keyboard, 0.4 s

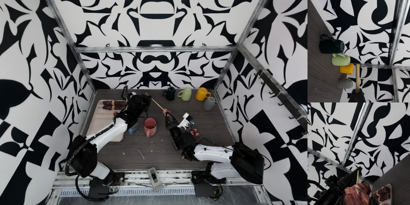R 91 631 412, -33 -19 92, 37 87 32, 33. L -17 630 543, 43 25 87, 20 -96 18, 3. Camera 909, 1 78 62, 100 -1 0

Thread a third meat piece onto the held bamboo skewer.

R> d28 r5 s6 k1 l1 z20 L> x3
